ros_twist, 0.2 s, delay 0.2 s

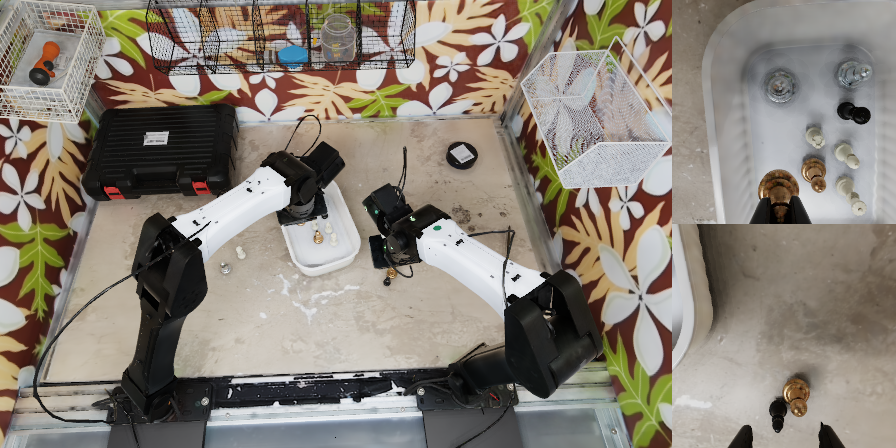R 267 -173 96, 30 3 -96, 15 -99 2, 36. L 370 20 112, 32 7 -95, 23 -97 0, 12. Camera -111 -48 899, 50 -1 -87, -4 -100 -1

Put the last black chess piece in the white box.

right_twist: {linear: {x: -0.031, y: 0.008, z: -0.020}, angular: {x: 0.01, y: 0.01, z: -0.05}}
right_gripper: {position: 0.040}
left_twist: {linear: {x: 0.000, y: 0.000, z: 0.000}, angular: {x: 0.01, y: 0.00, z: -0.01}}
left_gripper: {position: 0.000}
